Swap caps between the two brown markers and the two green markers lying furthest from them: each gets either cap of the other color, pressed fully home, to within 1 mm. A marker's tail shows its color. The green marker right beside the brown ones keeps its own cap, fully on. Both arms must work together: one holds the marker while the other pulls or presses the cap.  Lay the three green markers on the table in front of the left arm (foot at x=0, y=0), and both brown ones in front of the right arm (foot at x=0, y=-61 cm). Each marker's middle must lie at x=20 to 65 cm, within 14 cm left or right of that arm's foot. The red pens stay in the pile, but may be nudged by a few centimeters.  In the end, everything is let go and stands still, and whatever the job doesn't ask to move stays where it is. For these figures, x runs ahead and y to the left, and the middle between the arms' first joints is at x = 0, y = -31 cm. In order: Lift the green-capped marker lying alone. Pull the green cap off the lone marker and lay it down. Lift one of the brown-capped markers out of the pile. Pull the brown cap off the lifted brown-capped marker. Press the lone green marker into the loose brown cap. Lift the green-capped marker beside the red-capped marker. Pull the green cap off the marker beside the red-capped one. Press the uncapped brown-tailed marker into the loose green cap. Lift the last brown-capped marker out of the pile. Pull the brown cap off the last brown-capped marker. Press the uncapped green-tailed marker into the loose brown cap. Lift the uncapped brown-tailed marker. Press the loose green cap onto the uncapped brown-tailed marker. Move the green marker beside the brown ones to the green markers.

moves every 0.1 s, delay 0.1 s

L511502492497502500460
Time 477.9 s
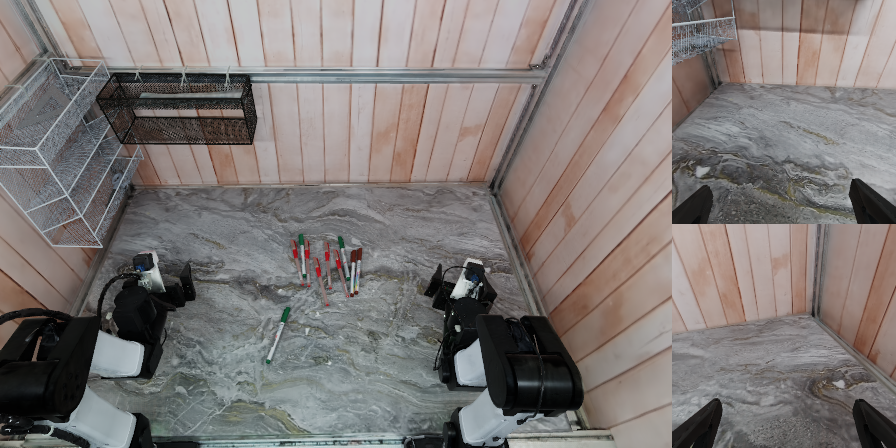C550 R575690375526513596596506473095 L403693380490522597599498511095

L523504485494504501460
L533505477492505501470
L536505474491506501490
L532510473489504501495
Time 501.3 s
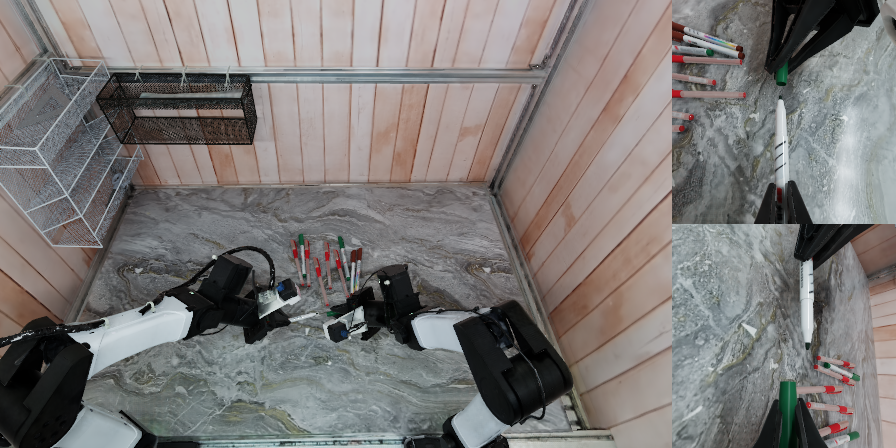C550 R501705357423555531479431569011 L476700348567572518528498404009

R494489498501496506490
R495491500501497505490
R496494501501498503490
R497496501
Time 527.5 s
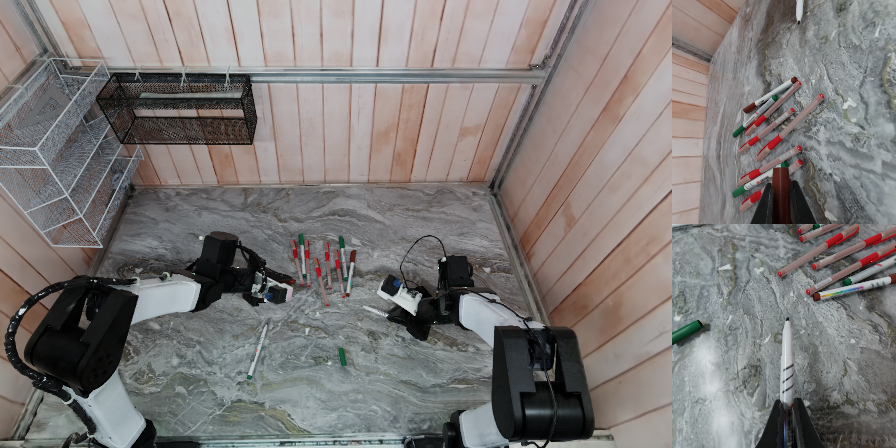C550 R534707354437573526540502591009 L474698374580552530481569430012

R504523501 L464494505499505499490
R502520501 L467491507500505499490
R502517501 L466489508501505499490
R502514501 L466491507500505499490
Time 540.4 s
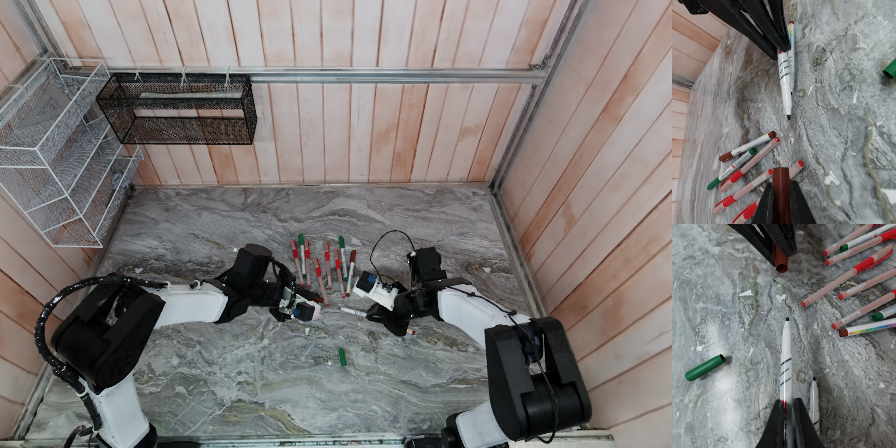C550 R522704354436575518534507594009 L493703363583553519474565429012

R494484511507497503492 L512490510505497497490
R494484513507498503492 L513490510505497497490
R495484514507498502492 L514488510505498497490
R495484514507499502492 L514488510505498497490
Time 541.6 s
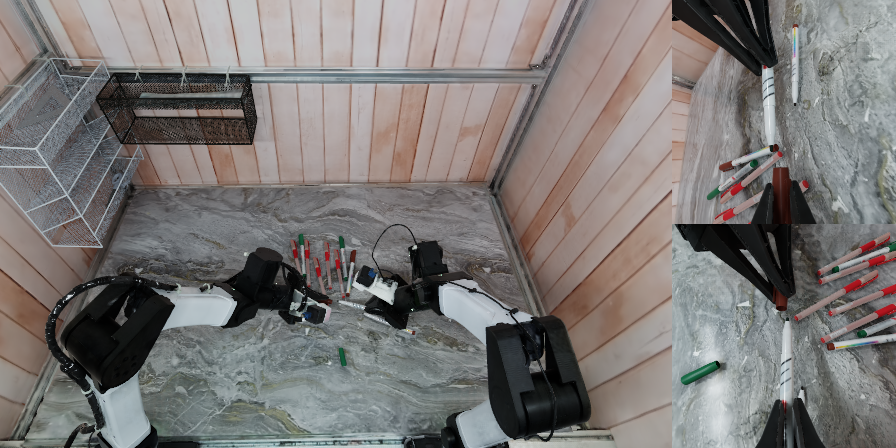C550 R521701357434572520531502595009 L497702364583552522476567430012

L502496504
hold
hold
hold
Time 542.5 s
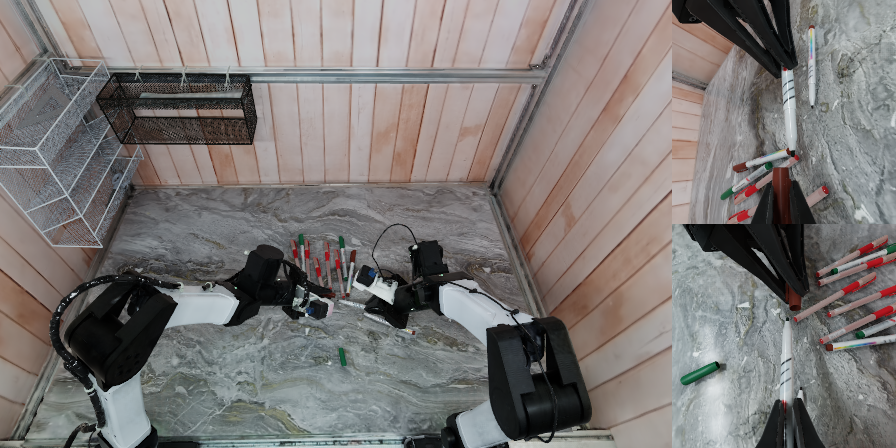C550 R520700357434572520531502595009 L499701366584548524480570431012

L500507493
L500504494
L499503494
L498505493
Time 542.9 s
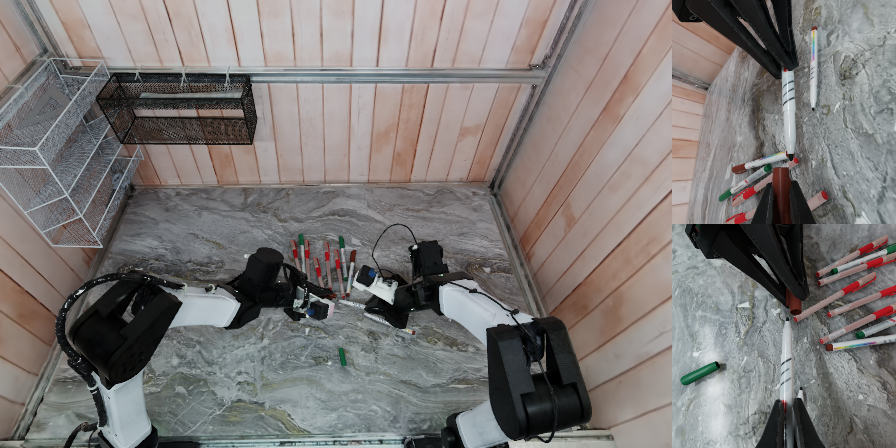C550 R520700357434572520531502595009 L500701366585546525482570431012

L498505493
L499503495
L500500497
L501498498
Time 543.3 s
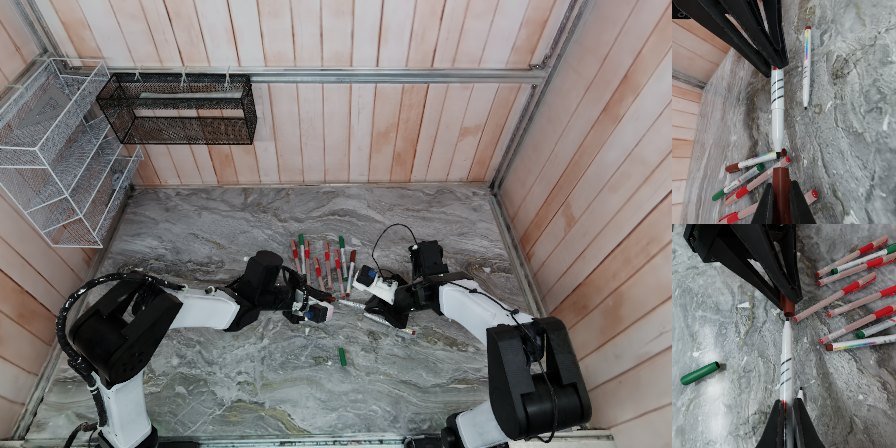C550 R520700357434572520531502595009 L499703365585547524481569430012

L501498499
L500499499
hold
hold
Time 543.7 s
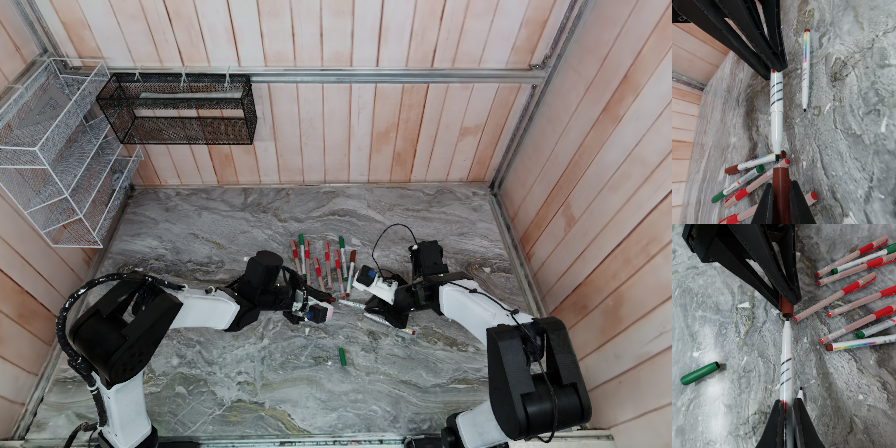C550 R520700357434572520531502595009 L499703364585547523481569430012

hold
L500498500
L500496500
L500496500
L500496500
L500496500
L500497499
L500497500
L500497500
L499497500
L500497500
L500497500
hold
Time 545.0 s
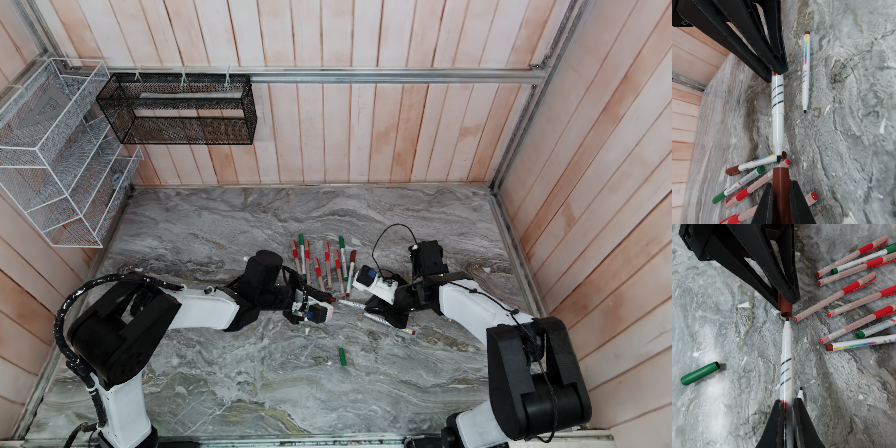C550 R520700357434572520531502595009 L499702364585547523481569430012

hold
hold
R500500500500500500507 L501501501500500501507
L503501501
L503500501
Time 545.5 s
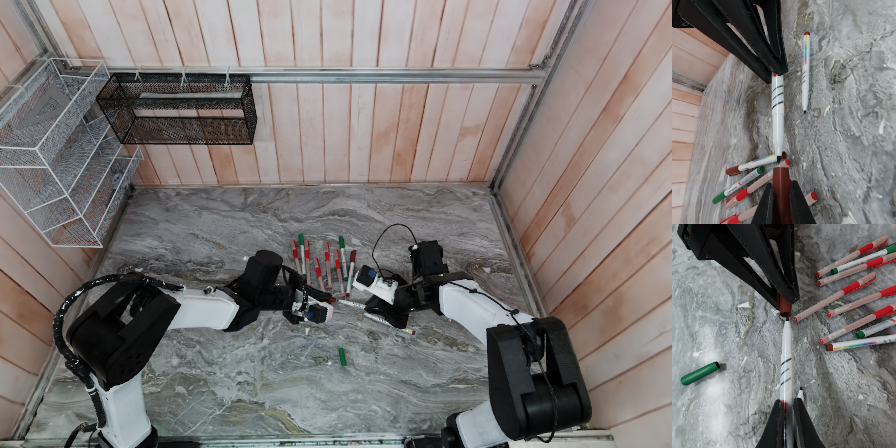C550 R520700357434572520531502595009 L499702364585547523481568430012

L503499503
L502499503
L502498503
L504498503
L505498503
L507498502
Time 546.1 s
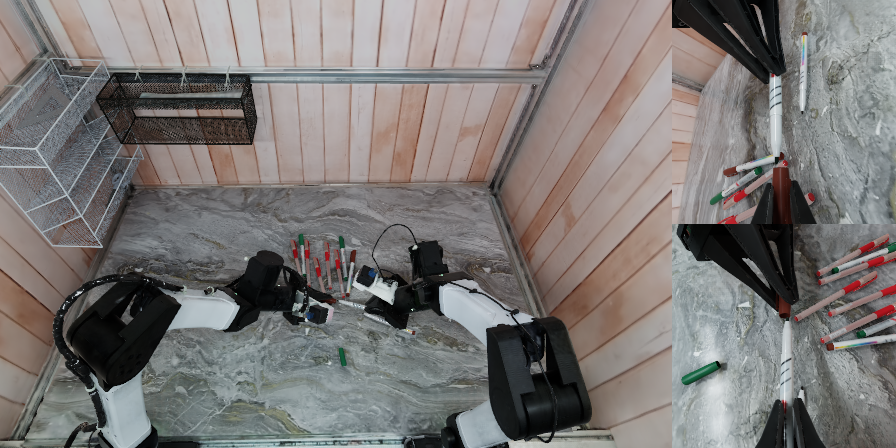C550 R521700357434572520531502595009 L500702363585548523480568430012

L509499500
L510500499
L511500499
L510501500
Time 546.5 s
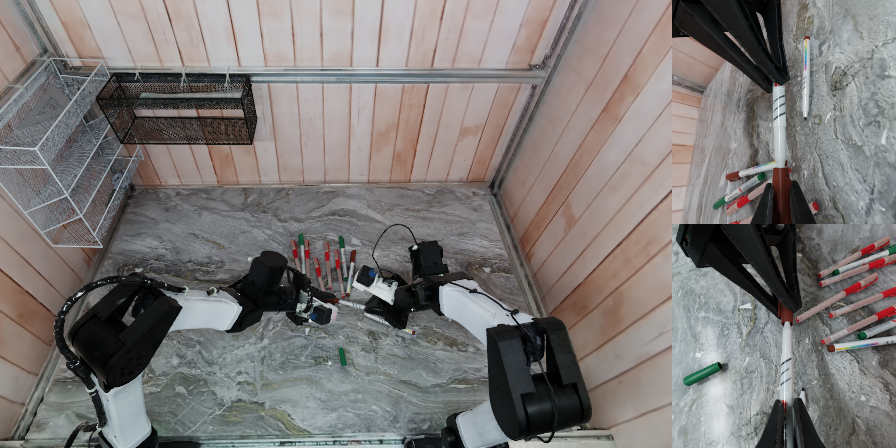C550 R520700356433572520531502595009 L502701363585548523480569430012

R501501501 L511502500
R501502501 L511502500
R502502502 L512503500
R502503501 L514504500
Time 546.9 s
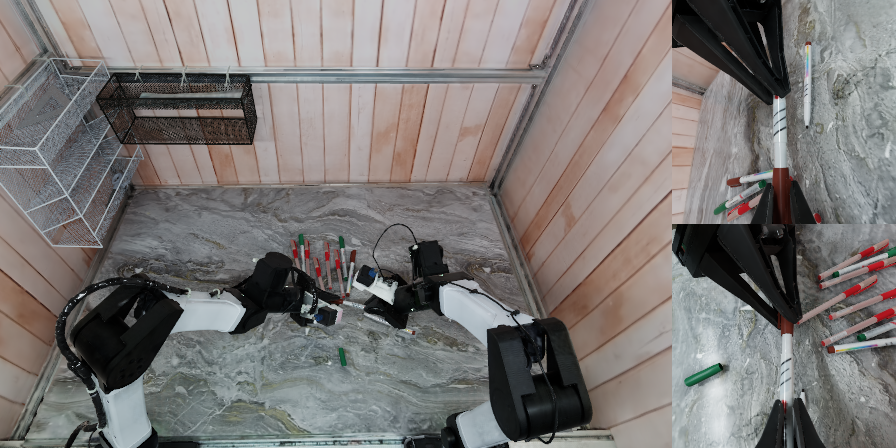C550 R520700357433571520531502595009 L504701362585548524480569430012

R502503501 L515504499
R502503501 L514504499
R502503501 L512504500
R502503501 L512504500
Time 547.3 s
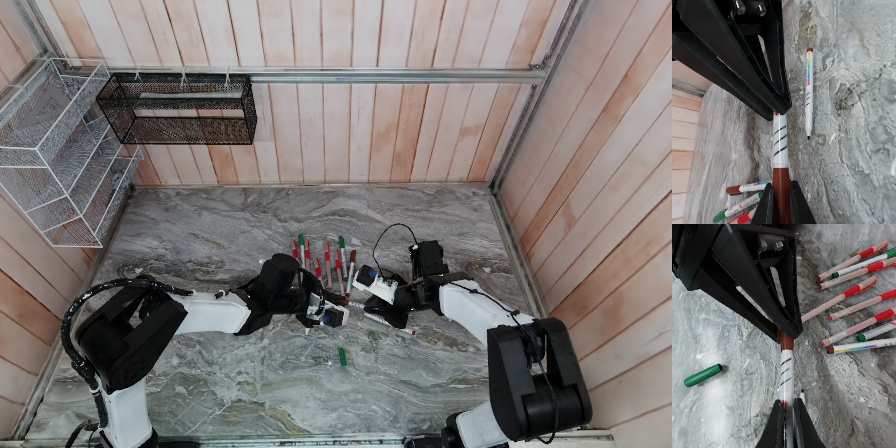C550 R520700357433571520531502595009 L507700361584548524481569430012

R501502500 L514504499
L515503498
L515502498
L514501498
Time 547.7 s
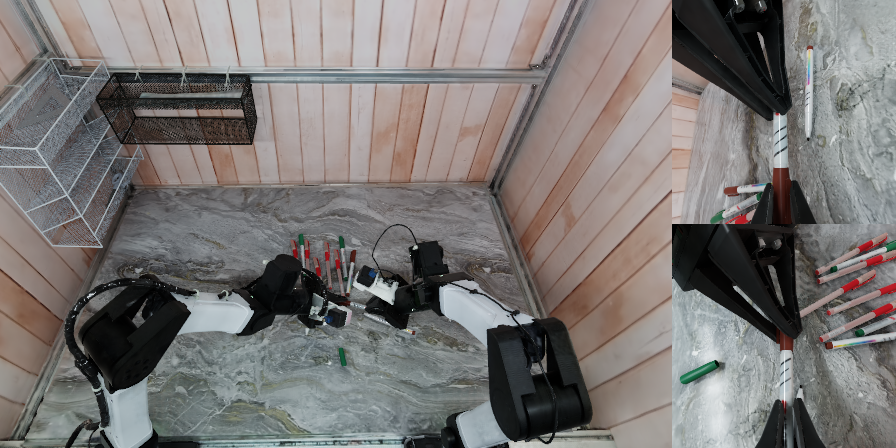C550 R521701357435573521532501595009 L508701361583549525481568430012

R498499500 L513500497500502498500
R497498500 L512500497500503497500
R497499500 L512499497500503497500
R497498500 L512499497501503497500
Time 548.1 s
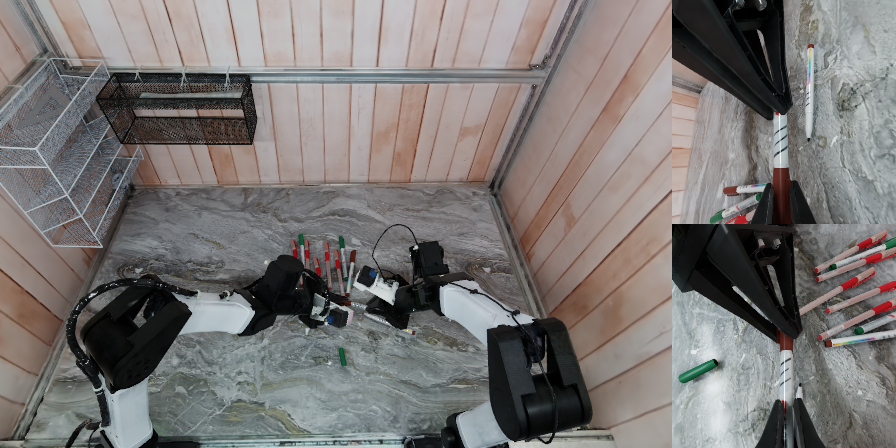C550 R521701357435573521532501595009 L508702361583550525481568430012

R497498500 L512500497500503497500
R497498500 L511499497501503497500
R496497500 L509497496501503497500
R494496499500498503500 L507496496501503498500
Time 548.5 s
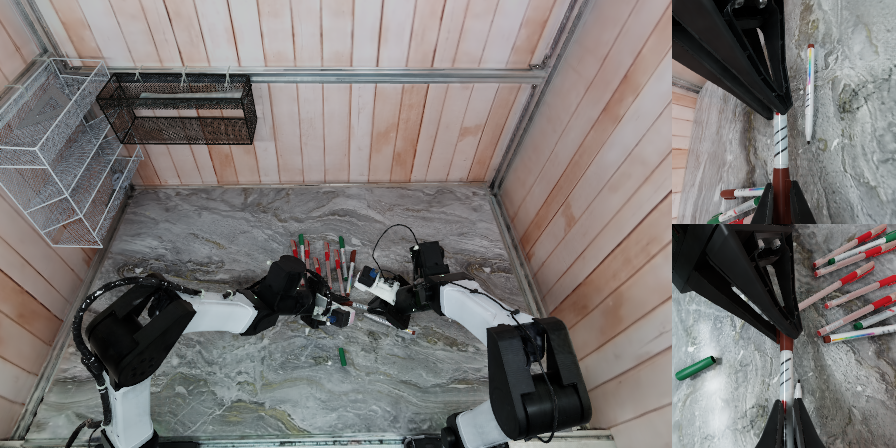C550 R522702357436574521533502594009 L510703362583550525481568429012

R494495499501498503500 L506495496501503498500
R494495500501498503500 L506495497501502498500
R494495500501498503500 L505495497501502498500
R494495500501498503500 L504495497
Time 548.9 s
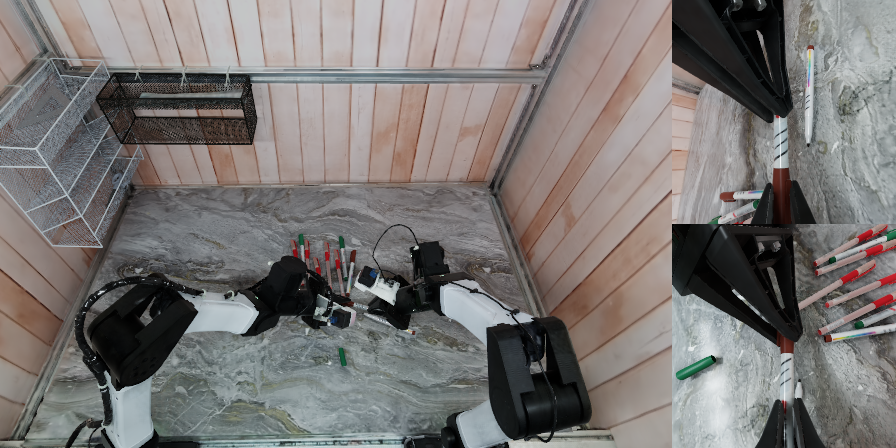C550 R522702357436574521533502594009 L510703362583549525481568429012

R494495500501498503500 L504495497
R494495500501498503500 L504495497
R494495500501498503500 L504495497501502498500
R495495500501498503500 L504495497
R495495500501498503500 L504495497
R494495500501498503500 L504495498
R494495500501498503500 L504495497
R495495500501498503500 L504495497
R494495500501498503490 L496495501501502498490
R494495500501498503491 L488496504
R494495500501498503492 L483496505
R495495500501498503492 L478496506
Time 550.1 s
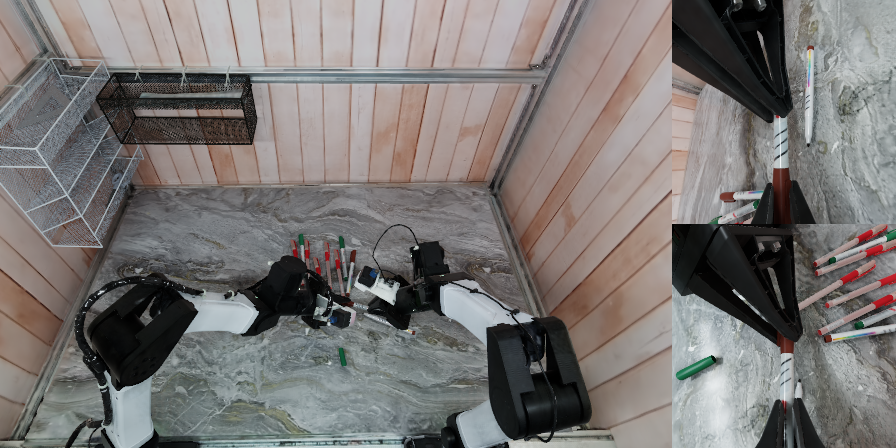C550 R522702357436574521533502594009 L510703362584549524481568430012

R496496499501498502492 L479497505
R497497499 L481498504
R498498498 L482500504
R498498498 L482500504
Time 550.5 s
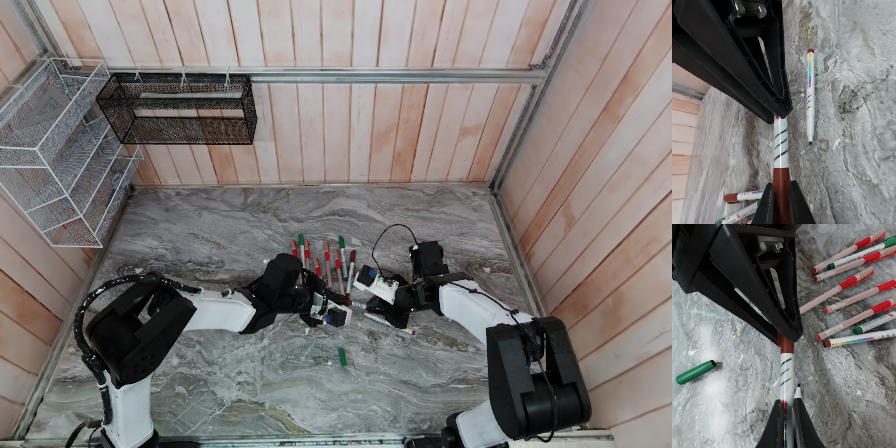C550 R521701357435573521533501594009 L509702362585547522480569430011

R499498499500499501538 L482500505
R499498498500499501538 L483500505
R502500500500500499526 L485501504500497502490
R509505504500503495500 L487502507500495503490
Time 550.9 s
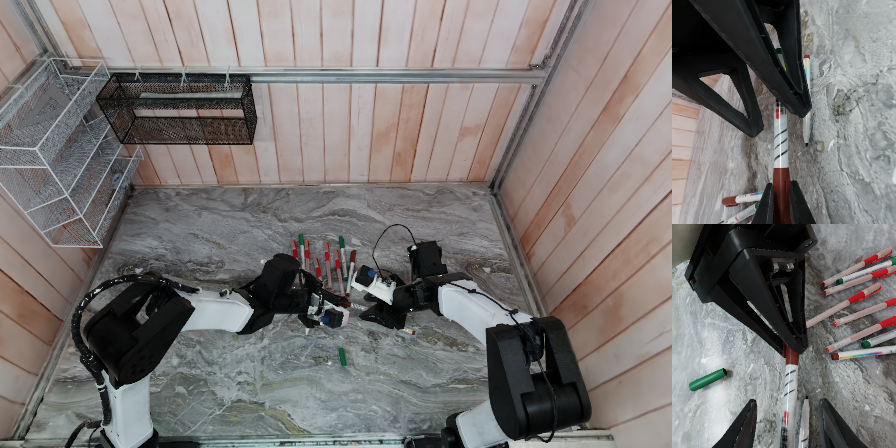C550 R518699356430569518528503596045 L508701361587546520480569430011

R510506504500504494500 L491503506500496503490
R510506503499504494500 L494505505500496503490
R510507503499504494500 L484498507499497503490
R509506502499504495500 L474488510499497503490
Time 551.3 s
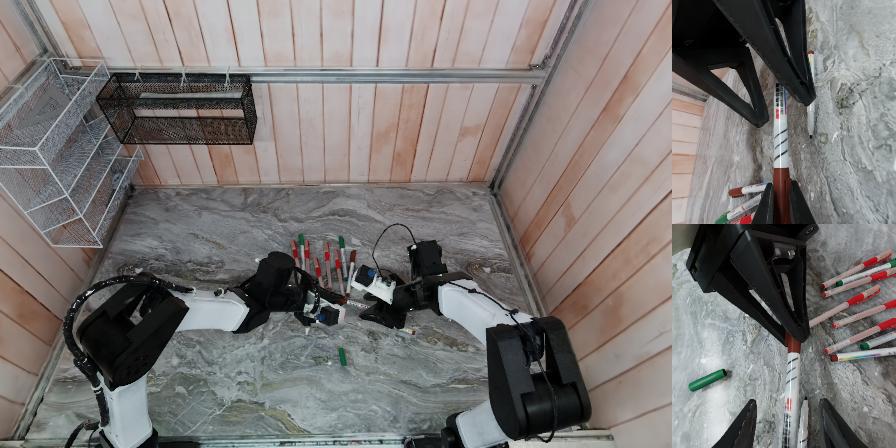C550 R519699356431569519529503596045 L506700362586545522481570431011

R506504502499502496500 L474483510499498502490
R504502501 L470488506497498501490
R502501501 L467501501494498501490
L463510499491498501490
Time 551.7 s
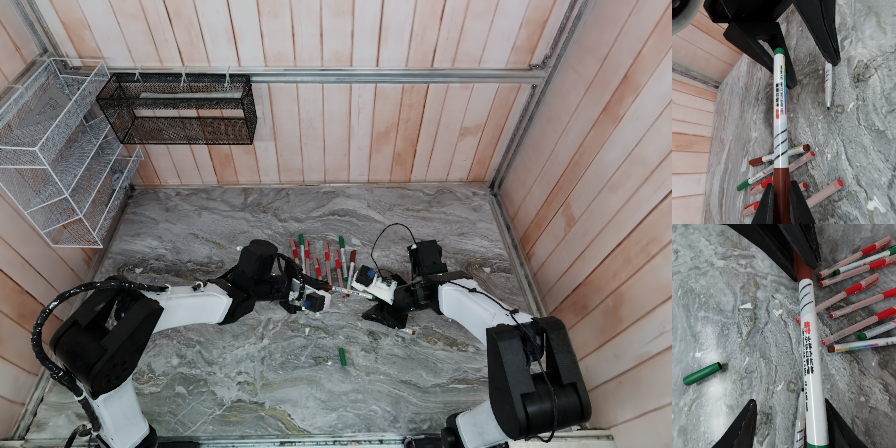C550 R520700357434572520530502595045 L496694367585546528484571431011

R504491499500501501500 L459512498488493500490
R507481499500502501500 L460508496485490498490
R506481499 L475504493488493498490
R492486506502507501500 L475504494486491497490
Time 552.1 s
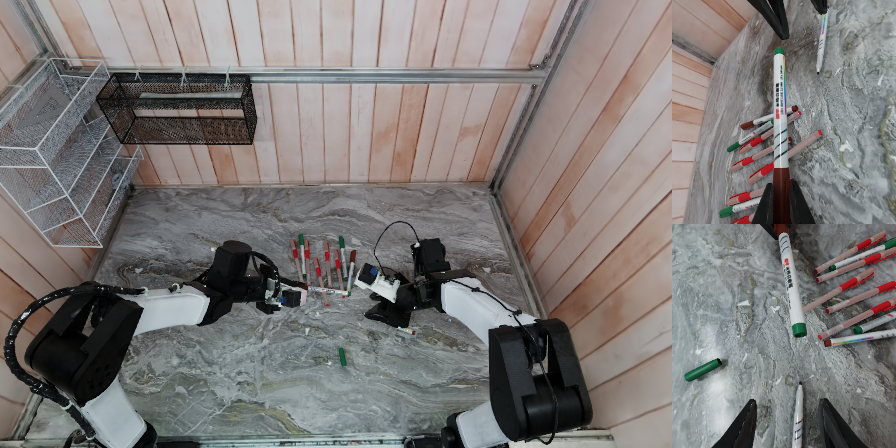C550 R522698357435573521533503594045 L482697369581549532491564424011

R480497512500513501500 L471508495484488497490
R473504520500520501500 L461513493480485497490
R470507526500524501500 L457512495479482497490
R472510530500528501500 L459514495479482496490
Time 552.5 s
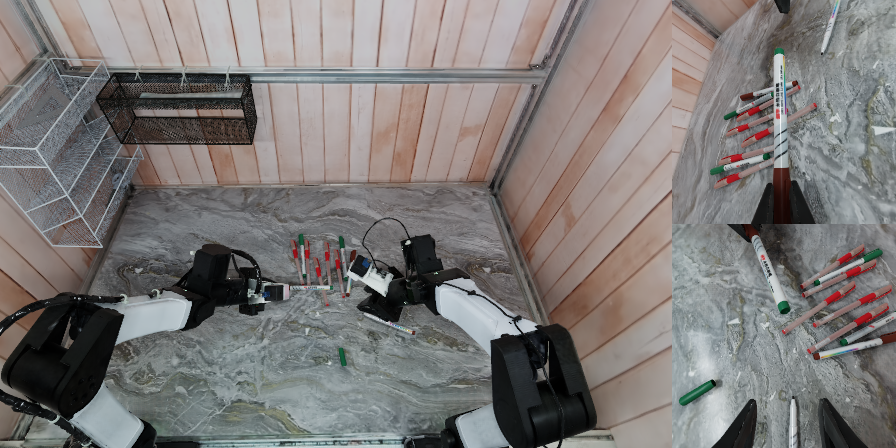C550 R517696360438573528542500591045 L471697369577551537504555417011

R473511534500530502500 L460518494479483496490
R482507527501524502500 L473517494483488497490
R482504530502525503500 L473516493483488497490
R479501533503526503500 L470512493482487496490
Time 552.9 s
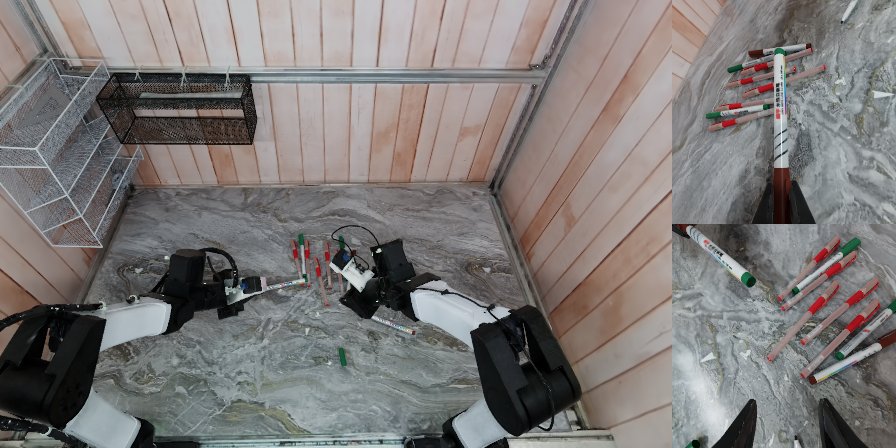C550 R509701367447575539561501580045 L458701369571556543521542412011

R470501537504527503500 L462512493481484496490
R468498539505529503500 L458513494479483495490
R469496541506531504500 L460513491478483495490
R471496540506531504500 L461513489477484495490
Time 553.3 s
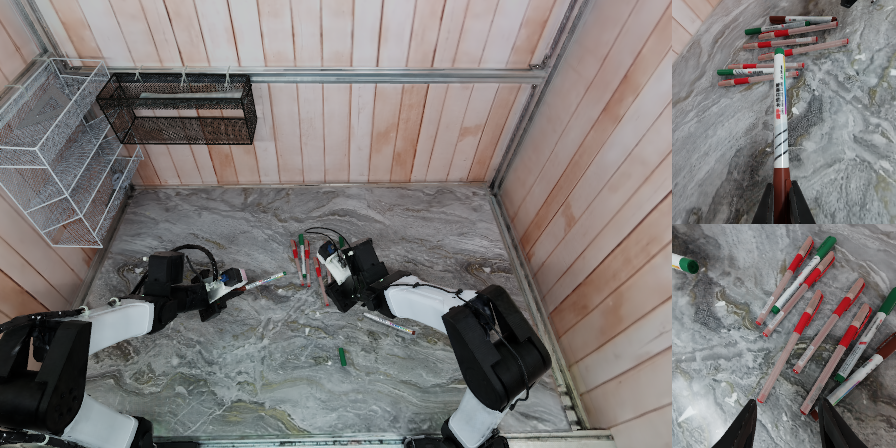C550 R500704374459577549576500565045 L444702370564560548538530413011

R472497539505532504500 L462510490478484495490
R473499538505532503500 L462507492478484494490
R474500535505531503500 L464507495480484494490
R476503531504531502500 L466509495481485494490
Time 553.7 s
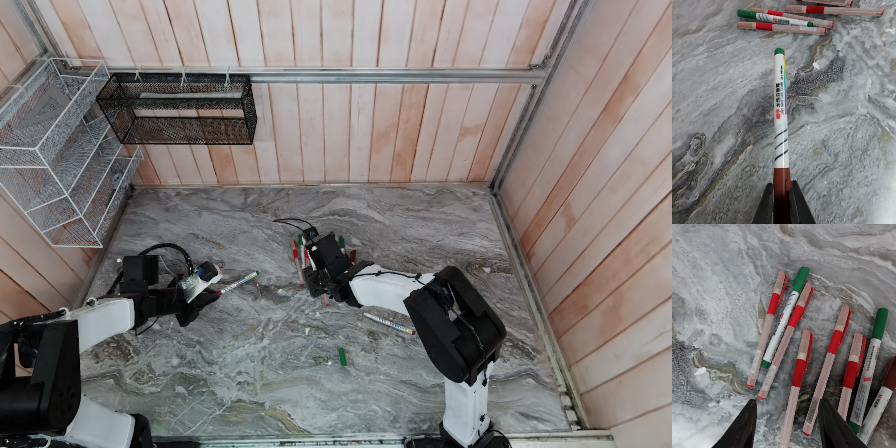C550 R490705386473575561591498542045 L429705368555567549556513418011

R483504525503527501500 L480522494485490495490
R487504520502524501500 L492535494488495495490
R497503511502517501500 L501538494491498496490
R501501505502512500500 L503533495494500496490
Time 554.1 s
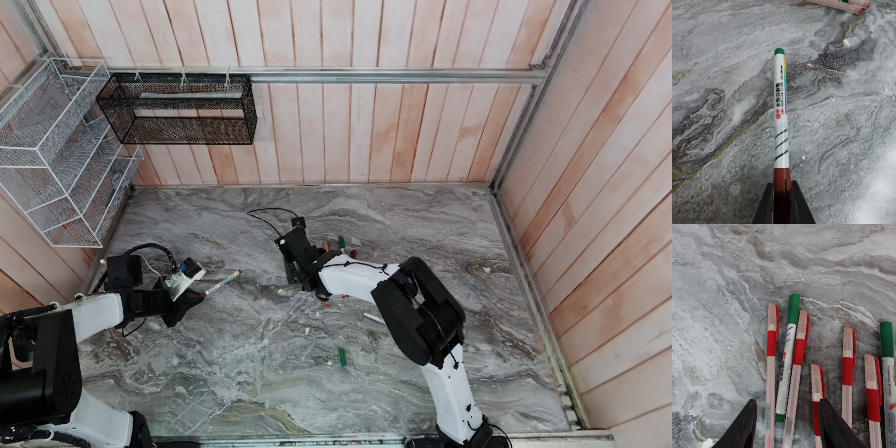C550 R482706394487574566598498521045 L421710368551571548565504424011

R503501500502507500500 L503519498496500497490
R500500500502505500500 L503510501498500498490
R497499501503503501500 L503507500498500497490
R496499501503503501500 L503507498497500497490
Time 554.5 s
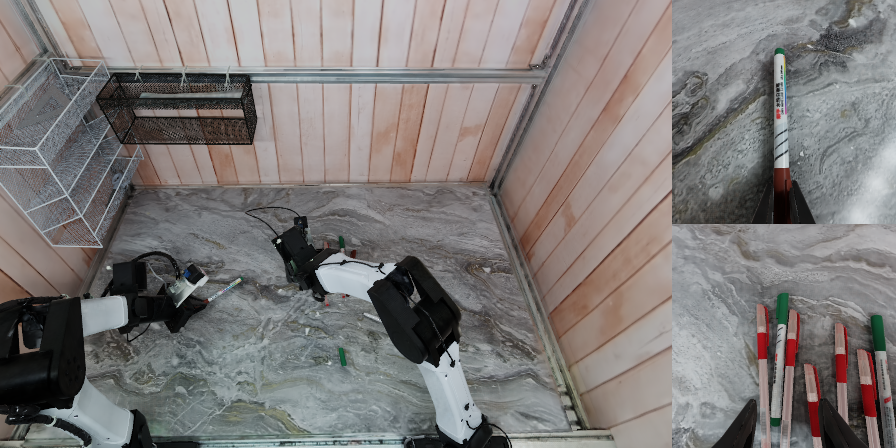C550 R484707394491574567599498515045 L421715368552572547565502424011

R496499502503502501500 L504508497496500497516
R497499502 L504508496496500497516
R498498503 L504506496496500497513
R499497503 L503503497497501498500
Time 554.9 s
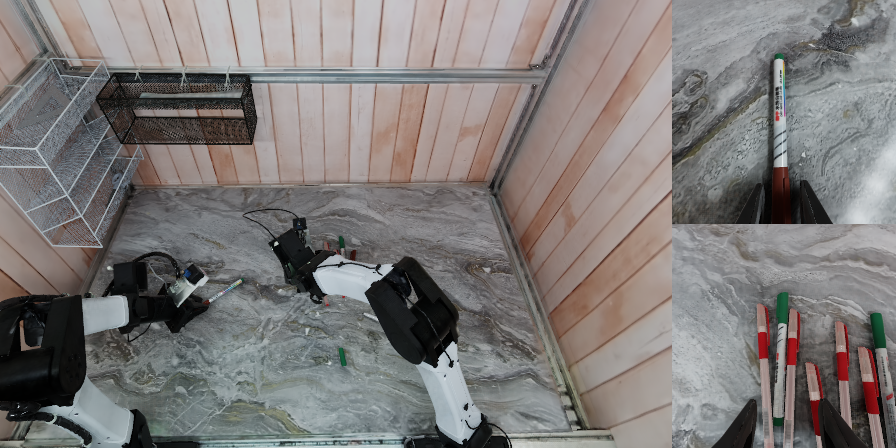C550 R483707394493573568599498513045 L421716367552572546566500425026

R499499502 L503494498
L502486498
L501480499
L501474502
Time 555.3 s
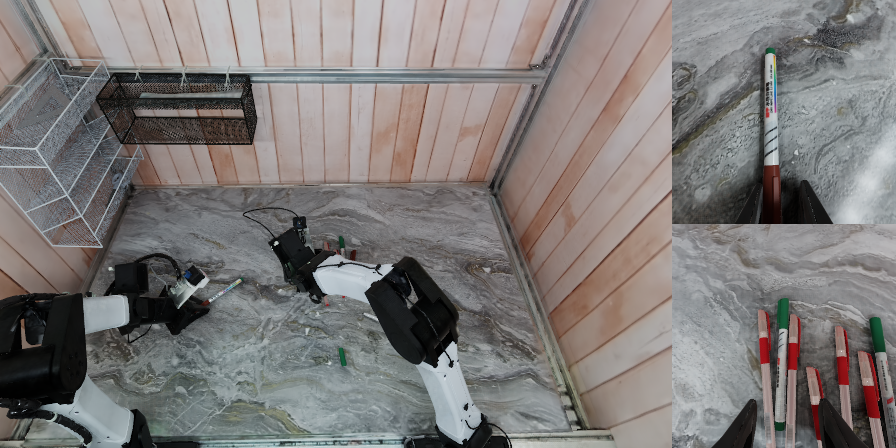C550 R483706395492572569599498513045 L422716366553573543566497425026

L501473503
L501478502
L501482500
L501483500
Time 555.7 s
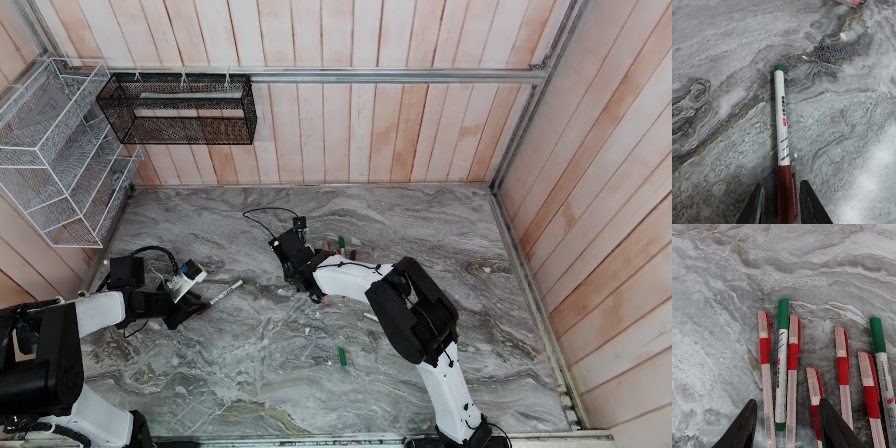C550 R483706395492572569599498513045 L422711367553572544565498424026

L501481501
L500480502
L500481503
L500485502
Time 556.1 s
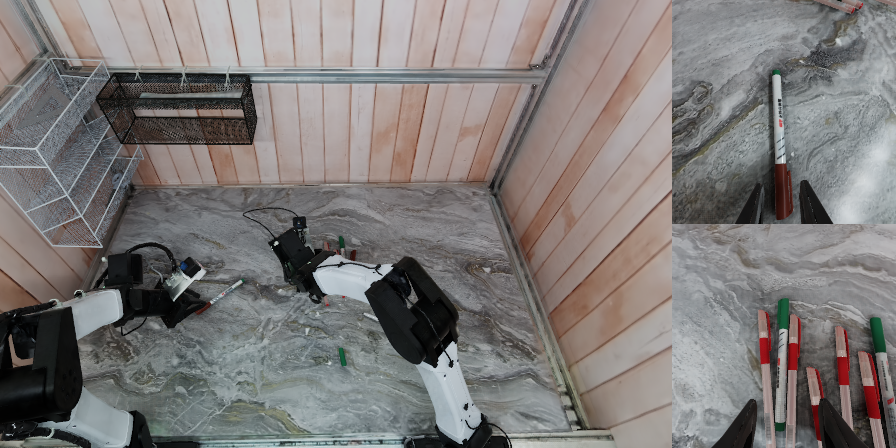C550 R483707395492572569599498513045 L422708367553573543565497424026

L501488502
L501489502
L500489503
L500488503
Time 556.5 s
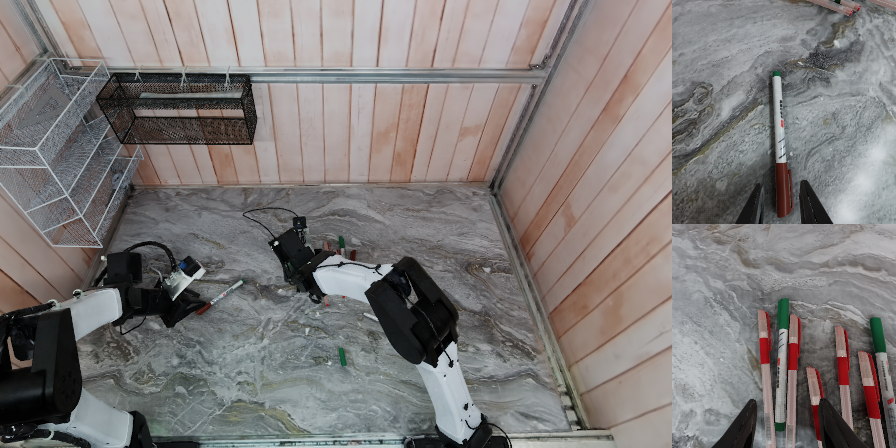C550 R483707395492572569599498513045 L422708366553573543565496424026

L500490503
L501493501
L500498500
hold
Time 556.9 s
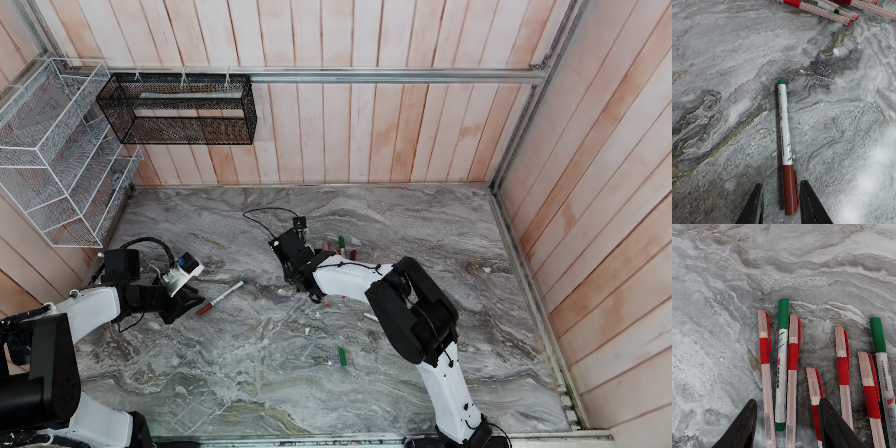C550 R483707395492572569599498513045 L422705367553572544565498424026

hold
hold
hold
hold
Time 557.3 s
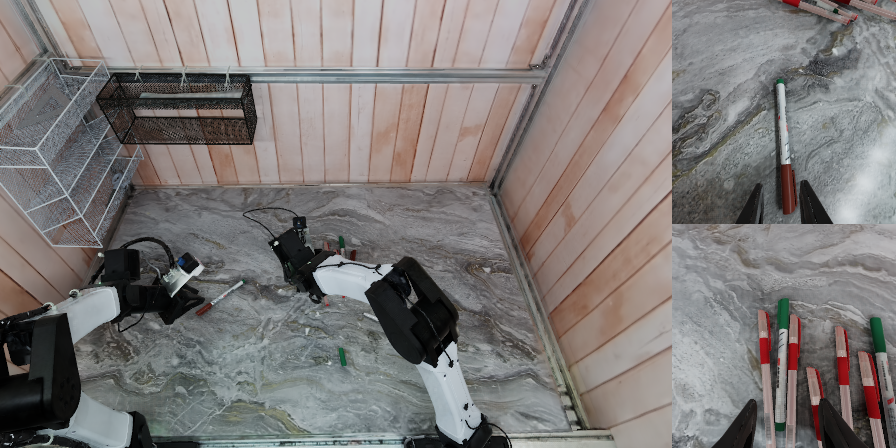C550 R483707395492572569599498513045 L422705367553572544565498424026

hold
hold
hold
hold
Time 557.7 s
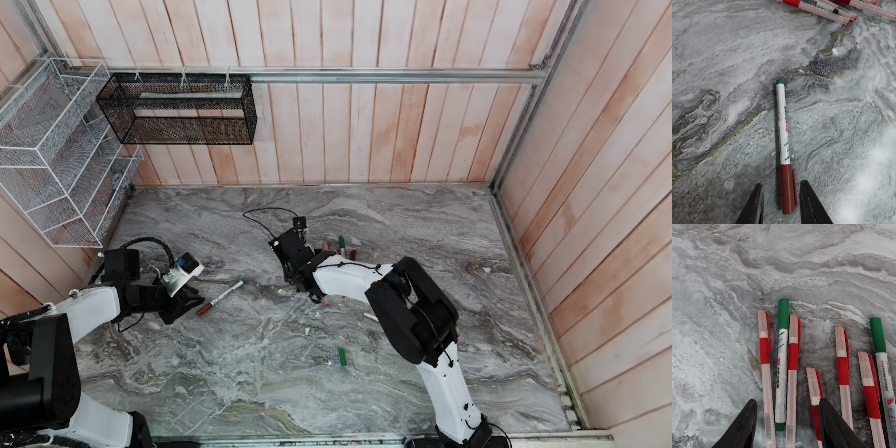C550 R483707395492572569599498513045 L422705367553572544565498424026

hold
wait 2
R498503511499500500467
R496506520499501500467
R495504522500501500482
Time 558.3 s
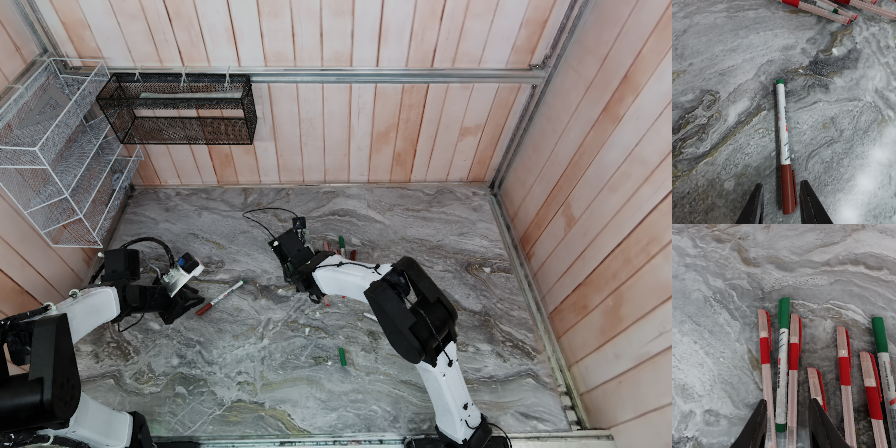C550 R482708396492573568599498513013 L422705367553572544565498424026

R496502522
R497500519
R494499518
R495500515
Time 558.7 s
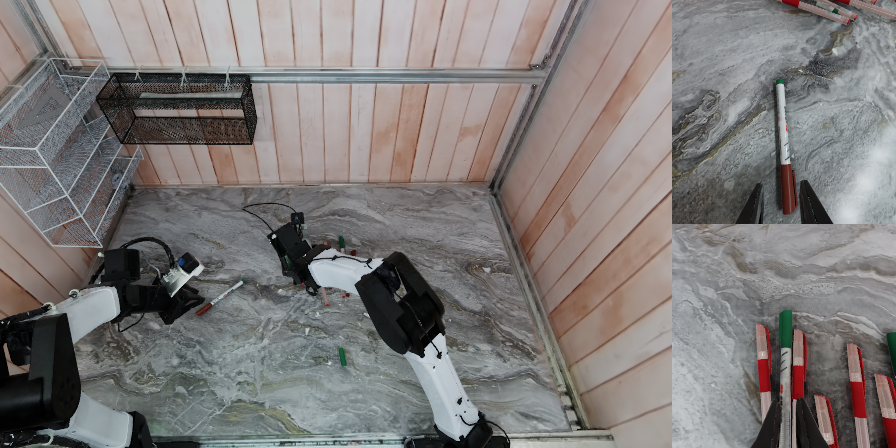C550 R481711402494573568599498512013 L422705367553572544565498424026

R497498510
R498499507
R499500505
R498502505
